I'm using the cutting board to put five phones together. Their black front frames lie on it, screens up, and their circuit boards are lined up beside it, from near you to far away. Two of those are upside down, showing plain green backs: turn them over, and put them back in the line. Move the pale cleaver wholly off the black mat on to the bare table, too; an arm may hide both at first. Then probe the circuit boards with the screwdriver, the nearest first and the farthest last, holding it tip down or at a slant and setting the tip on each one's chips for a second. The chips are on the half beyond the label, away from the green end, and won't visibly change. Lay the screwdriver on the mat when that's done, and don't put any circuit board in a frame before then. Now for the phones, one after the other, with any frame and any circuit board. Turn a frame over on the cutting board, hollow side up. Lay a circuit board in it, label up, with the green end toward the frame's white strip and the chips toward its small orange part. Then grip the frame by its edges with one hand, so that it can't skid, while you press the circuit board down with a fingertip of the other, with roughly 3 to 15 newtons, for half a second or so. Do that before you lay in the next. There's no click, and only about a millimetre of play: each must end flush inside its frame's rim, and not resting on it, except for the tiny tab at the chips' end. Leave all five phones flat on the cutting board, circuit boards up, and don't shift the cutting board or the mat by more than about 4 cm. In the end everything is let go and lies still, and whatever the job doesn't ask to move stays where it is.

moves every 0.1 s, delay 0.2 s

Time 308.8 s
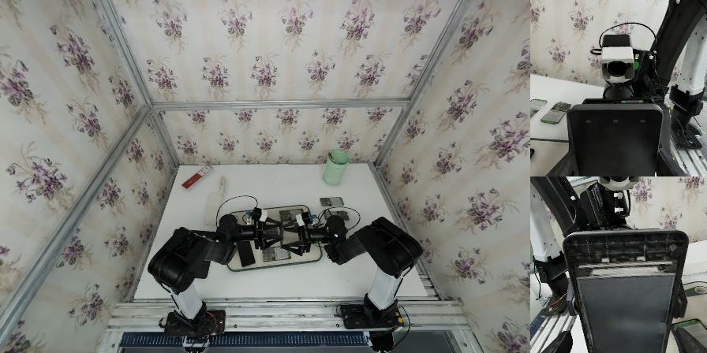C549 R513685341400499497497520598075 L514678343600496504503480402057

R501498500500500500492
R501499500500500500492
R501499500500500500492
R501499500500500500492
R500499500500500500492
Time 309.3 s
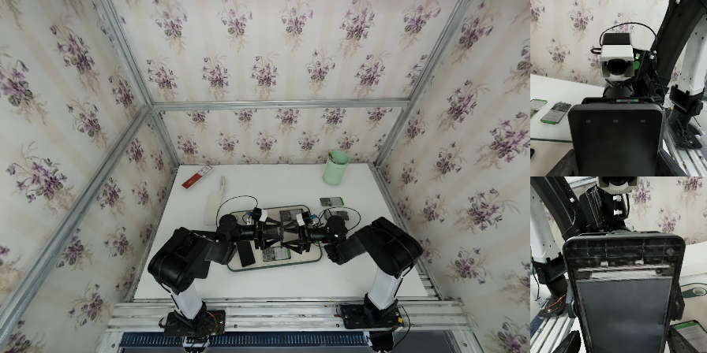C549 R513685341400499497497519598062 L514678343600496504503480402057

R500499499500500500492
R500499499500500500495
R501499499500500500495
R501499499500500500506
hold
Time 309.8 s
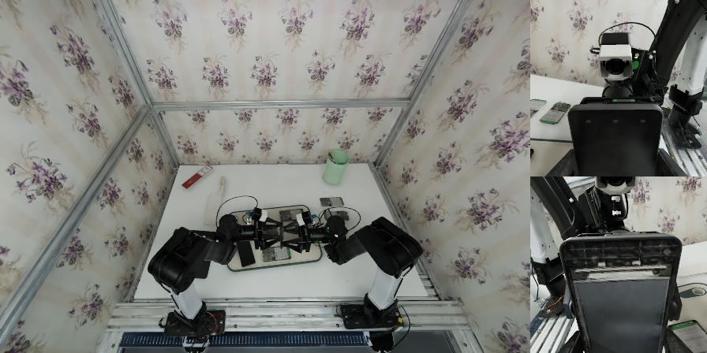C549 R513685341400499498498519598057 L514678343600496504503481402057

hold
hold
L500500500501500500522
L500500500501500500522
L500500500500500500514
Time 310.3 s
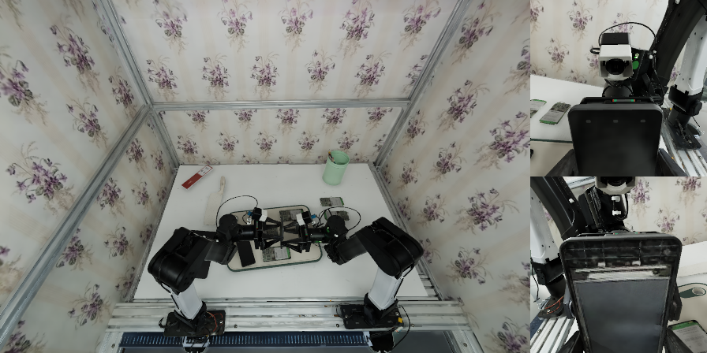C549 R513685341400499498498520598057 L514678343600496503503480402061

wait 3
L496500500
L492499500
R501503502501499497500 L478498500499499501500
R502505503501499494500 L467496498498499502500
R505509506502498487500 L470502497495496508500
